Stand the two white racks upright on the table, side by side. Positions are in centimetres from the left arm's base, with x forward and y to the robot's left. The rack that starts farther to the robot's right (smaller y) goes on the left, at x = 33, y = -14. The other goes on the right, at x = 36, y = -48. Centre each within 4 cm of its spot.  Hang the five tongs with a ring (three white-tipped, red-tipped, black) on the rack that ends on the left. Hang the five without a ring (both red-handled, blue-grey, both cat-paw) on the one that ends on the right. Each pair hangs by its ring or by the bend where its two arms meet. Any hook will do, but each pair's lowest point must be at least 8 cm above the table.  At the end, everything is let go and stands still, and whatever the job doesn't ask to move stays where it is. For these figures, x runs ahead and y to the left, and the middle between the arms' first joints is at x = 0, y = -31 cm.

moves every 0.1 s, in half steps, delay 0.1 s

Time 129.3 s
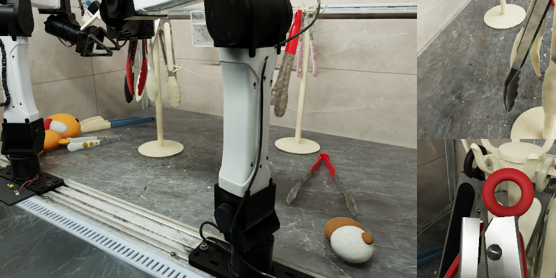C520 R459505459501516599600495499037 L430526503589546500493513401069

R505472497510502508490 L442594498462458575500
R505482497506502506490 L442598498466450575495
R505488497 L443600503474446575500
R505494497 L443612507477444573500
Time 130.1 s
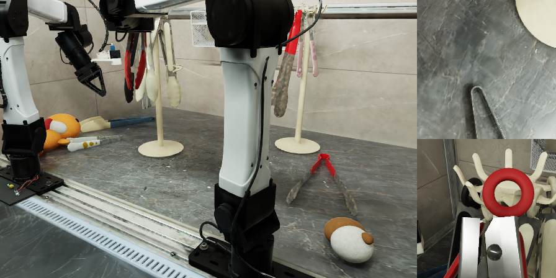C520 R460501459502512599600500498037 L418559501542591504531490406064

R498506501 L462568500486458558500
R498508501 L472562496487464555495
R498508501 L478558495490470553495
R498508501 L483556496496476547500
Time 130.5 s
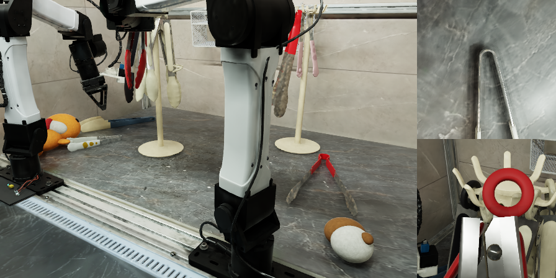C520 R460501459502511599600500498037 L417569500519598501545492411059

R498508501 L486558497499480540500
R498508501 L485554498501484532500
R498506501 L485548502503488524500
R498506501 L485536502502492518500
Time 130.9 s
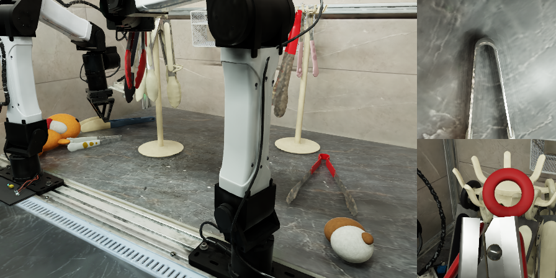C520 R460501459502511599600500498037 L418578497505600499549496413059

R498506501 L486528500501494513500
R498506501 L487516501500494512500
R498504501 L486508500502494511500
R498504501 L487504501502494511500
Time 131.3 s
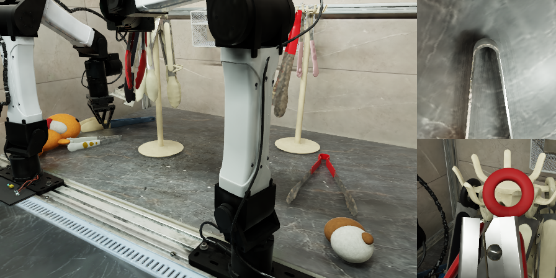C520 R460501458502512599600499498037 L417581497504600499550497413059

L487502501502496511500
R498504501 L487502501502496511500
L488502500501496509500
L490502499501496509500
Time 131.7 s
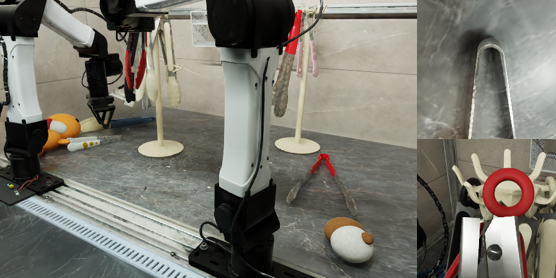C520 R460501458502512599600499498037 L417581498502600500551499414059

L492502498499496506500
L493500497
L495500496
L498500497
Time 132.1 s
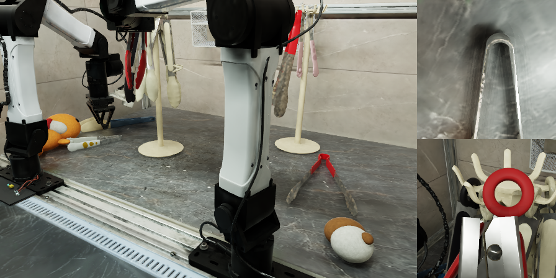C520 R460501458502512599600499498037 L416581498500600500552500414059

hold
hold
hold
hold
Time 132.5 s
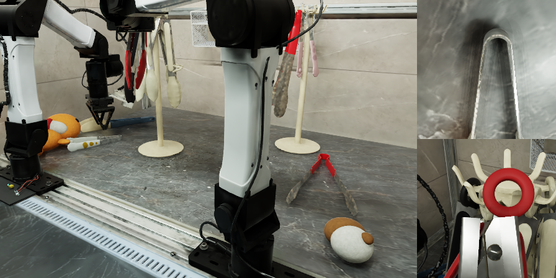C520 R460501458502512599600499498037 L416581497499600499552500414059

hold
hold
R504502507 L502498496502494499461
R511502514 L503498489502488499461
R514504522 L505500481502478499480
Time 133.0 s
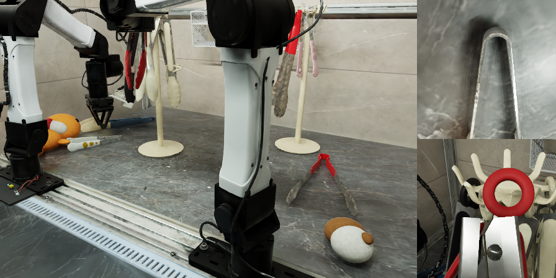C520 R461501459502512599600499498037 L416581497499600499554499416021

R513504525 L504502472502472499500
R504504526 L505516478503474498500
R498500523 L504530488506478499500
R494494518 L504542500508486497500
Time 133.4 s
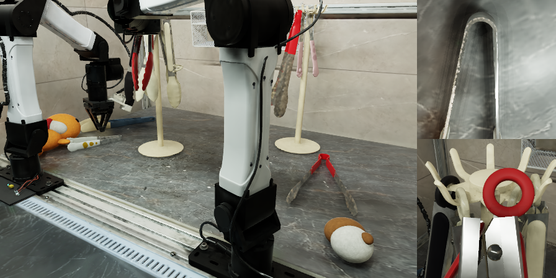C520 R463504463504514599600498496037 L416585492498600496563498422020

R496488512505496504490 L507544507508490497500
R497492511 L506542513510494496500
R498496513 L506542513508498497500
R497500511 L505538511505498497500
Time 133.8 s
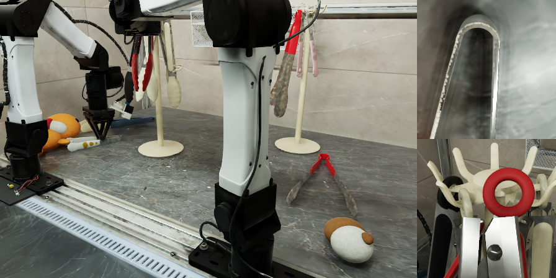C520 R463504464502513599600500498037 L416591491498600497566499425020

R497504511 L505532511505500497500
R500506512 L504526510505500497500
R501506509502500499490 L504522507505500497500
R501502506 L503516505
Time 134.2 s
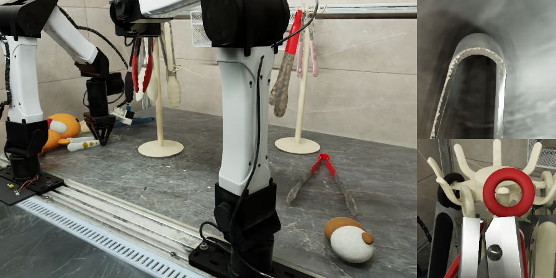C520 R463505465502513599600499498037 L416595492498600497566499425020

R501502506 L505514504
R500502504 L504514502
R500502504 L504514502
R502500503 L502514503
R502500503 L502514503
R502500503 L502514503
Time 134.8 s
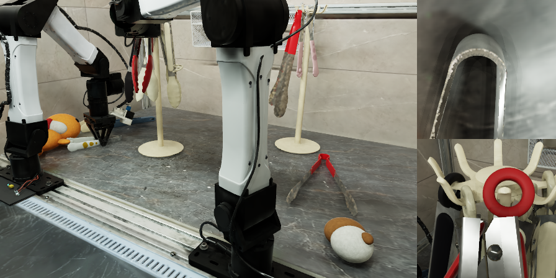C520 R462505465502513599600500498037 L416595492498600497566499425020

R502500503 L502514503
L502512503503500498490
L504508502503500498490
L504508500503500498485
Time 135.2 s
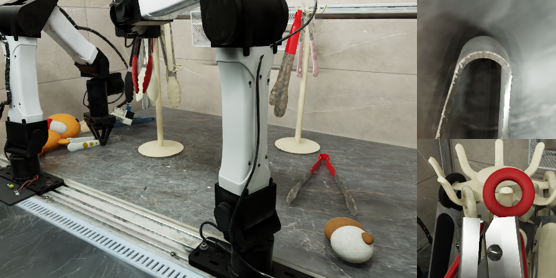C520 R462505465502512599600499498037 L416595492498600498566500425011

L502508499502500499490
L501508497
L501508497
L501508497
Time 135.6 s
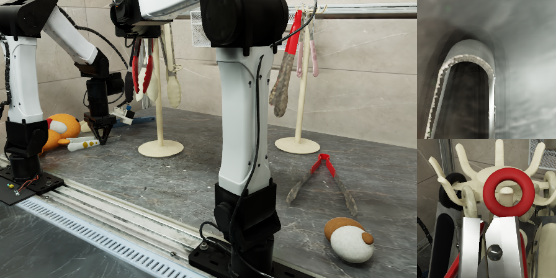C520 R462505465502512599600499498037 L416595492499600499566500425004

L501508497
L501508497
L501508497
L501508497
L501508497
L501508497
L501508497
L501508497
L501508497
L501508497
L501508497
L501508497
L501508497
L501508497
L501508497
R501500502 L501508497
R499502503 L501508497
R499504503 L501508497
R499508506 L501508497
R497506507503498501490 L501508497
R495506508506498501490 L501508497
R495506510511498503490 L501508497
R493506516517498501490 L501508497
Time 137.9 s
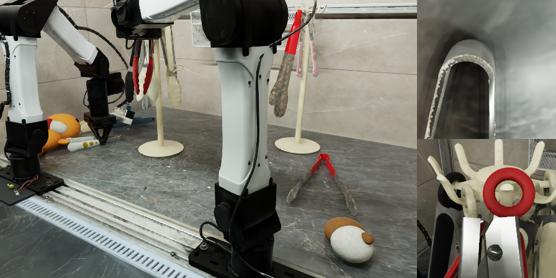C520 R462506466502510599600500498037 L416595492499600499566500425004

R495516519516498499490 L501508497
R497522521515500498490 L501508497
R493510511512498500490 L501508497
R493502504507498500490 L501508497
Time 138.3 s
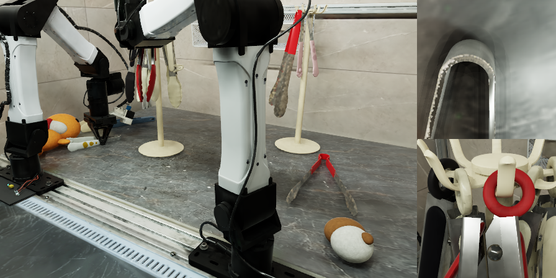C520 R463510469503503600600500497037 L416595492499600499566500425004

R494502501503498498534 L501508497
R493504500502498499534 L501508497
R492504498501496497528 L501508497
R483510496498494497500 L501508497
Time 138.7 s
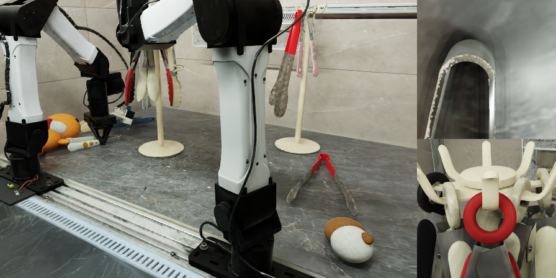C520 R465508470505500600600502495070 L416595492499600499566500425004

R482516497494494494500 L501508497
R485518498495494496500 L501508497
R490516499495496496500 L501508497
R490516499495496496500 L501508497
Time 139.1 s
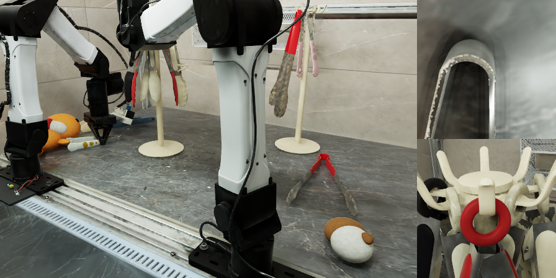C520 R465508470504500600600501496070 L416595492499600499566500425004

R490512499495496496500 L501508497
R493508500 L501508497
R494506499 L501508497
R496504479499500498500 L501508497
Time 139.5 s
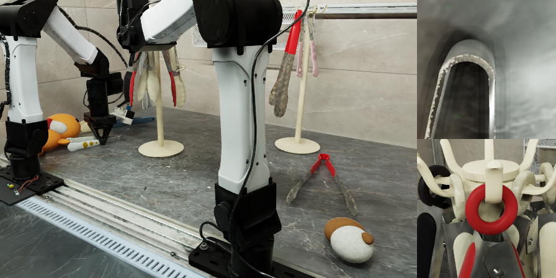C520 R464510470503502600600499497070 L416595492499600499566500425004

R499500461500504500500 L501508497
R505500431499500498500 L501508497
R517482410501498502500 L501508497
R562478422499496503500 L501508497
